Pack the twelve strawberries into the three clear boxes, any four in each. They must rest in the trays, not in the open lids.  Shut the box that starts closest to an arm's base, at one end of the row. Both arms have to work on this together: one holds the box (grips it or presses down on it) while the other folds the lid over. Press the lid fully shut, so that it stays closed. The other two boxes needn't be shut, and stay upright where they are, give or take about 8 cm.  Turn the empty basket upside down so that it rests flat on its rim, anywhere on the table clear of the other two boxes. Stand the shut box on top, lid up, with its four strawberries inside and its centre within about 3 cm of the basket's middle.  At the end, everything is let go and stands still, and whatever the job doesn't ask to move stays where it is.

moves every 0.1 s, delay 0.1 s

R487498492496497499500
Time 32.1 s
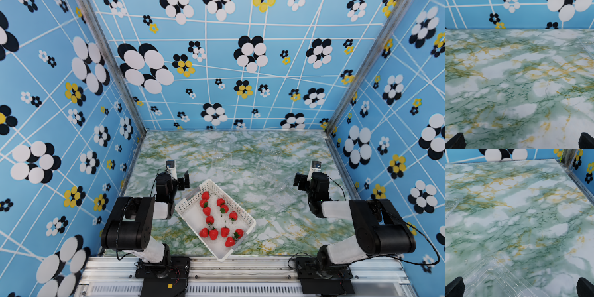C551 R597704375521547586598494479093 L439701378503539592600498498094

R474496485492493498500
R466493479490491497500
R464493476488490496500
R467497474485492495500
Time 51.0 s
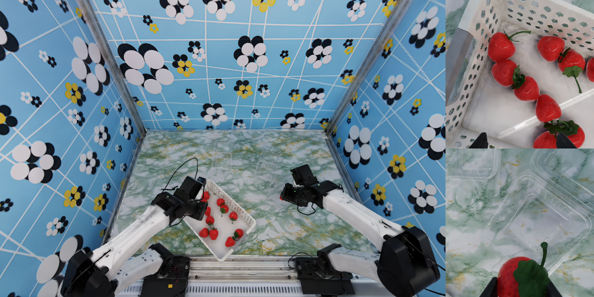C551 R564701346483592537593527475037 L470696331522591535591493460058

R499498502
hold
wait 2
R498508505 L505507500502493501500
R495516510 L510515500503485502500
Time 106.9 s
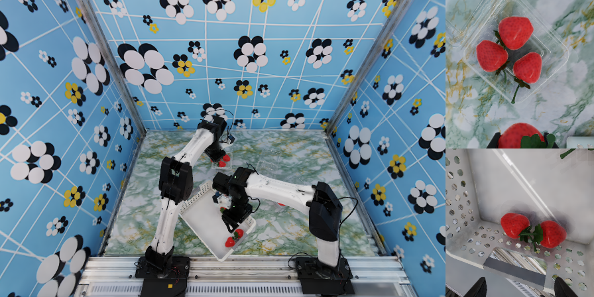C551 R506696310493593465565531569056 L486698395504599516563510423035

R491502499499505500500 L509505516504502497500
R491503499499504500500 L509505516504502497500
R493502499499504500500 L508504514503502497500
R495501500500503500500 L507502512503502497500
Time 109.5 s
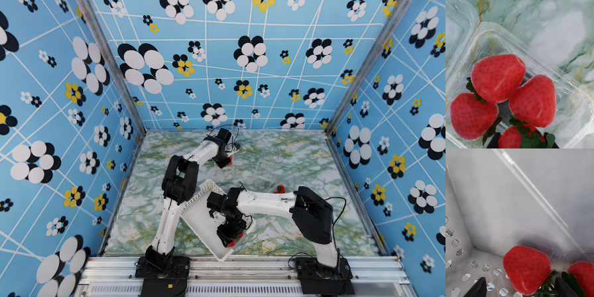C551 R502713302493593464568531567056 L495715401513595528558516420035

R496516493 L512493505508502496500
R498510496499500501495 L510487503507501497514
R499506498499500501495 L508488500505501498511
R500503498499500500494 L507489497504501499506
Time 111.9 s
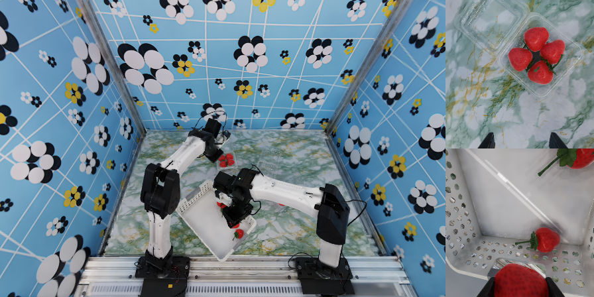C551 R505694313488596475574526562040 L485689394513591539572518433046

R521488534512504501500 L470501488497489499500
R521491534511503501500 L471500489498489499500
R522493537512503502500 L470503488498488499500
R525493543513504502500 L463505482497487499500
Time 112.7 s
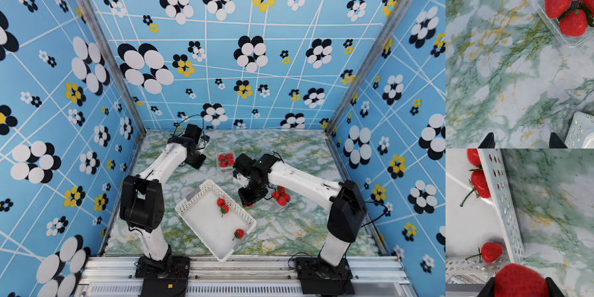C551 R521692334486599492583516554040 L463688382506593535587513452046

R520493537513503502500 L471503488498489499500
R519494538514503502500 L471502487497489499500
R520496541514503502500 L470504485497489499500
R524497546515504502500 L463506480495487499500
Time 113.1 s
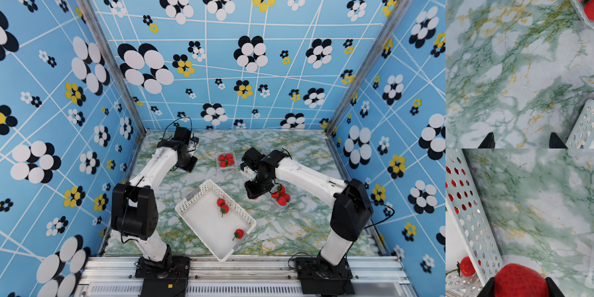C551 R527693343485599499585513550040 L454687378503593536591512461046

R520495540514503502500 L471505484496490499500
R519495540515503501500 L472504485496490499500
R520495541515502501500 L471505483496489499500
R523496546516504502500 L464506478495487498500
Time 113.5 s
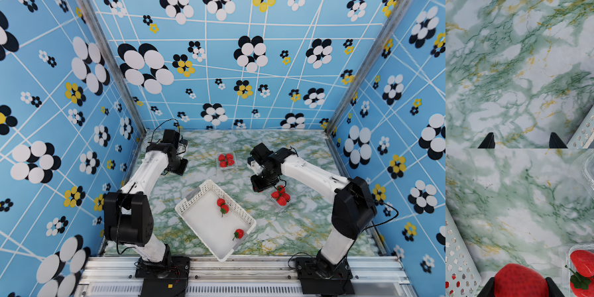C551 R534696352485599507588510546040 L444687373499594534595511471046

R521495540514503501500 L472505483496490499500
R521495541515503501500 L473505483496490498500
R520496543515503501500 L472505482496490498500
R523498546516504501500 L466506479495488498500
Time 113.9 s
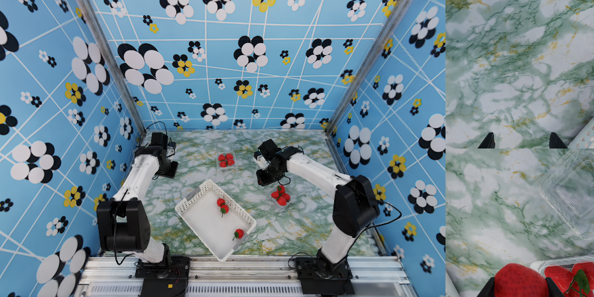C551 R541698362484597517590507542040 L433686367495595532598511484046

R521497542514504500500 L473505483496491498500
R518499538513503499500 L480505485496493497500
R514500534511502499500 L483507487496495497500
R515502531510502499500 L484507487496495497500
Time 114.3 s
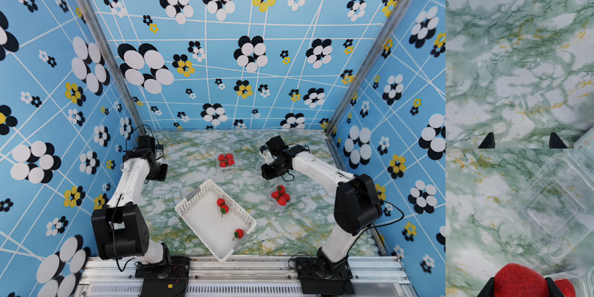C551 R546698372484595527592505538040 L423686362492595530599510496046

R515503529509502499500 L486506489496496498500
R514501526508502498500 L490506490496497498500
R511500523508502498500 L492506492497498498500
R510500521507501498500 L492506493497498498500
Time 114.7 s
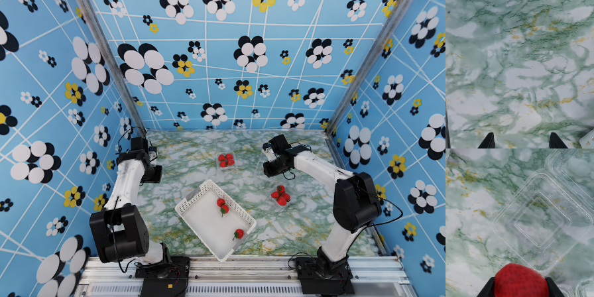C551 R549700377484594531593504536040 L418686359491596528600509501046

R510499521507501498500 L493505493497499498500
R511500520507502498500 L493505494497499497500
R511500520506502498500 L494505494498499497500
R509499518506502498500 L495505495498499498500
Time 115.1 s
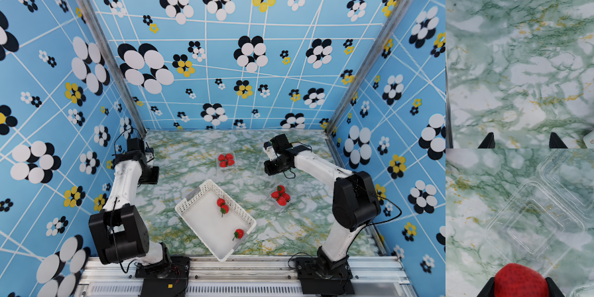C551 R551700379484593534593503535040 L416686357490596527600509504046

R508499516505501498500 L498505497
R506498514505500498500 L500506498498501498500
R506497513505500499500 L500507498498501498500
R506496513505501499500 L500507498498501498500
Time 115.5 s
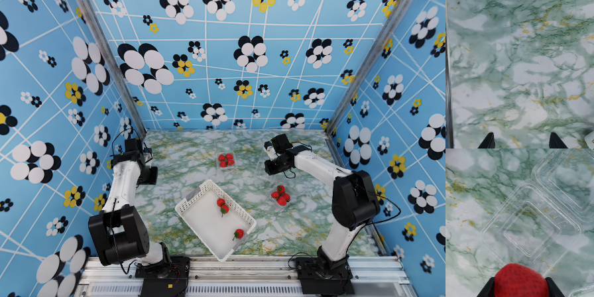C551 R551701380485593534594503535040 L415686357490596527599509505046

R506497512505501498500 L500506498498500498500
R505498510504501498500 L500505499
R503498507503500499500 L501504500
R502498505 L501504500
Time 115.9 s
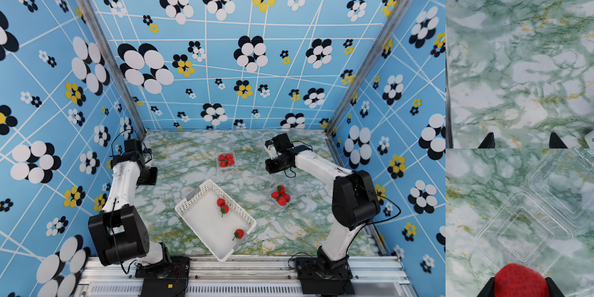C551 R553700382486592537594501534040 L415686356491596526600508505046

R501498503 L500504500
L500504500
L500503500
hold
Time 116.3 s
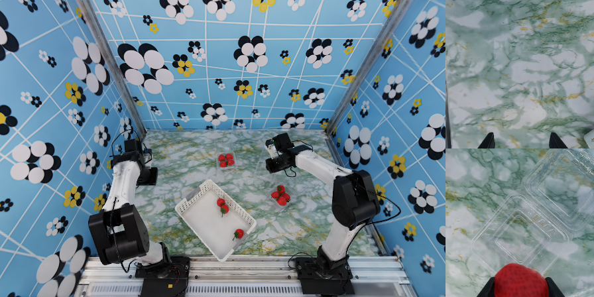C551 R553700383486591538594500534040 L415687356492596526600507504046

hold
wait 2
R495509510
R490520520
R487528528
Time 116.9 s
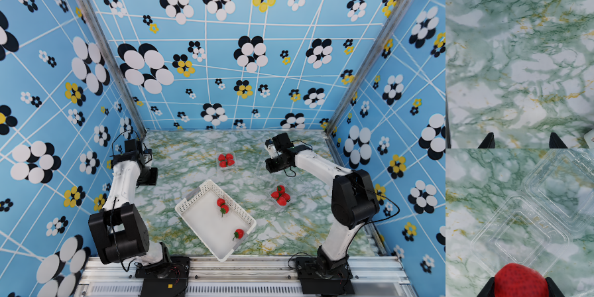C551 R553702385486591538594500534040 L415687356492596525600507504046

R487529529
R489522525
R490516522503500501500
R493511515503500501500
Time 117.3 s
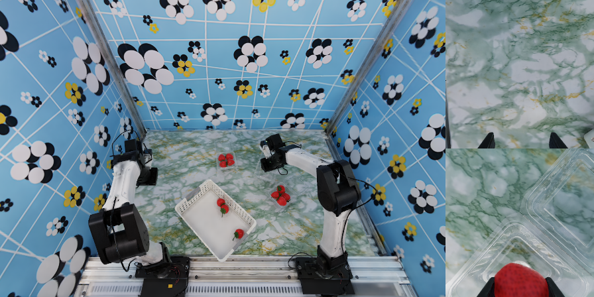C551 R550712392487592536594500534040 L415687356492596525600507504046

R496509509
R497505504502500501514
R498502503501500501511
R499502500500500500506
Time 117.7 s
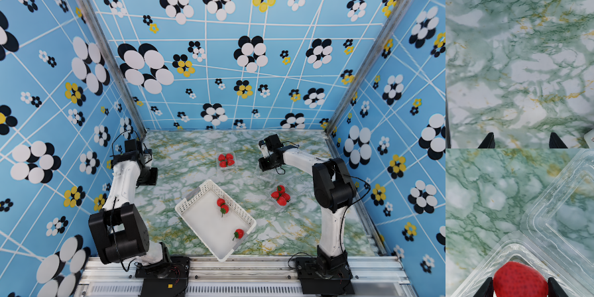C551 R549715396486591538594500535048 L415687356492596525600507504046

R500503499
R499502498
R500502499
R496484494500501500500
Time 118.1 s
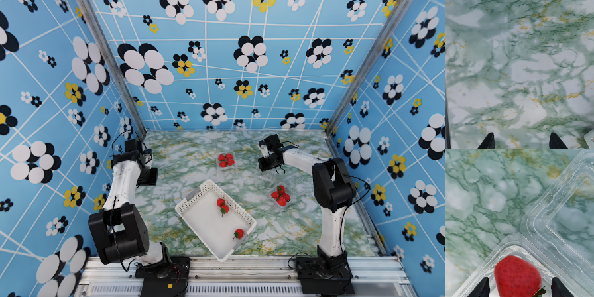C551 R549715396486591538594500535051 L415687356492596525600507504046

R493467490500502500500
R484461479500504501500
R477456472501506502500
R476460470502507503500
R478470466501509502500
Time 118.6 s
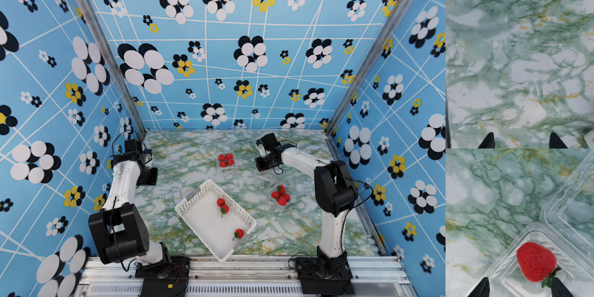C551 R543708391487591538594500534051 L415687356492596525600507504046

R481481462499511501500
R481486459498512501500
R480484458499512501500
R480481460500513502500
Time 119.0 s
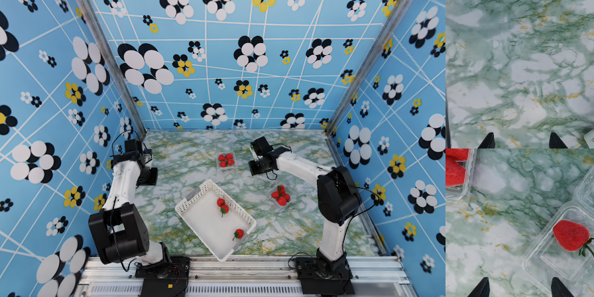C551 R534703381488591539596501528051 L415687356492596525600507504046

R482480461500513502500
R482480461500514501500
R484481461500514501500
R484481461500514501500
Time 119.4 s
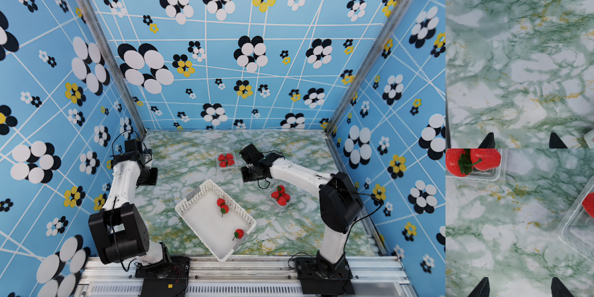C551 R524700369490591539598502521051 L415687356492596525600507504046

R483480463501514501500
R482478464502514502500
R482476466503514502500
R482479466503514502500
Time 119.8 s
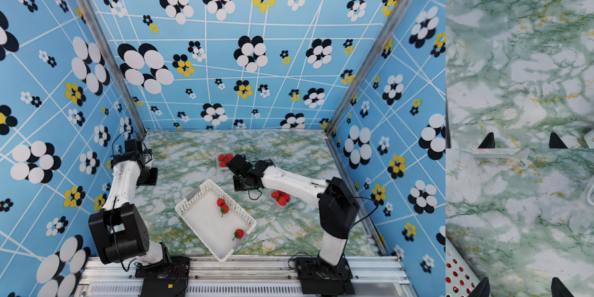C551 R516698357493592538599502513051 L415687356492596525600507504046

R483483466502514502500
R483487466502514501500
R484494465501514500506
R484499465501514499506
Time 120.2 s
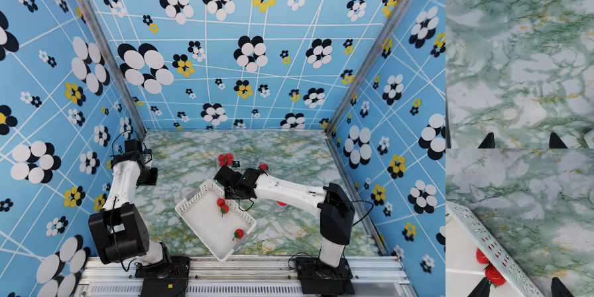C551 R506693346493591541600506506052 L415687356492596525600507504046

R487503468501514498500
R494501478501512498500
R497501483501511498500
R499501486501510498500
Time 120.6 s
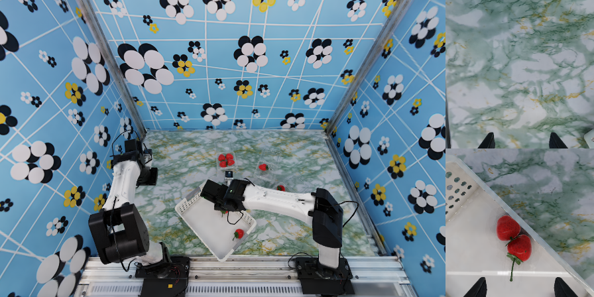C551 R499694336495591540600506497056 L415687356492596525600507504046

R498502486502508498500
R498502486502507498500
R500501489502506498500
R501500492502506498500
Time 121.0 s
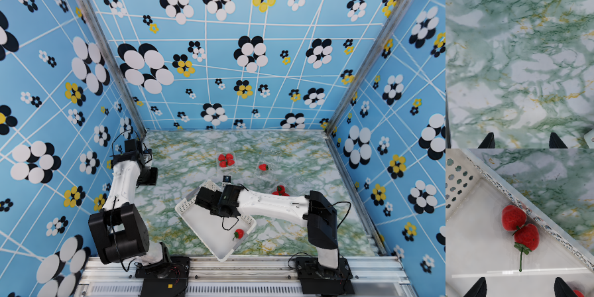C551 R495696332497591540599507492056 L415687356492596525600507504046

R502499493502505498500
R502499493502504497500
R502500493502504497500
R502500493502504497500
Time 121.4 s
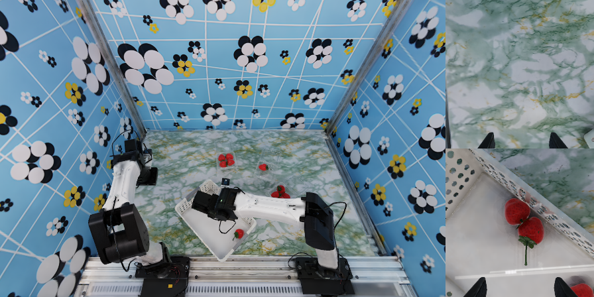C551 R493697329497591541599508489056 L415687356492596525600507504046

R504499495502503497500
R506498498502503497500
R507497500502502497500
R507497500502502497500
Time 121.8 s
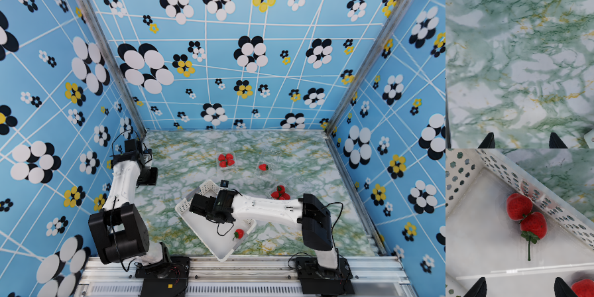C551 R492697328498591540599508488056 L415687356492596525600507504046

R507497500502502497500
R507497500502502497500
R506498500502501497500
R504499500
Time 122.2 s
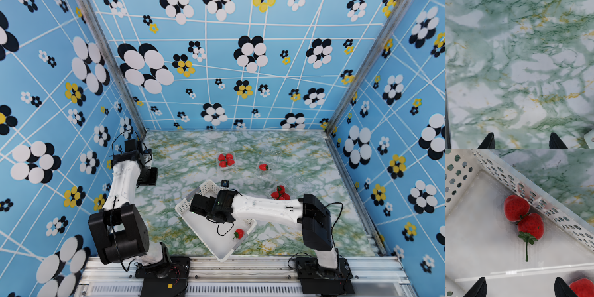C551 R493697328499591541599507487056 L415687356492596525600507504046

R502499500
hold
hold
hold
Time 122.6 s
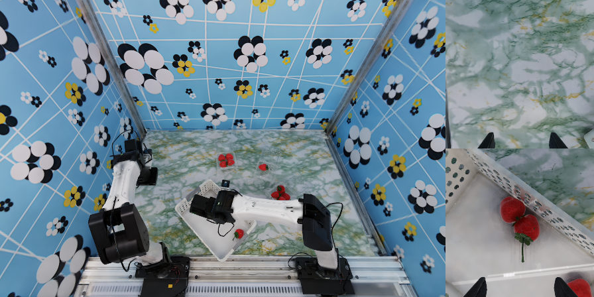C551 R494696328501591542599505486056 L415687356492596525600507504046

hold
R499512506496503494500
R498523513493506488500
R500534518491508486500
R509540518490508486500
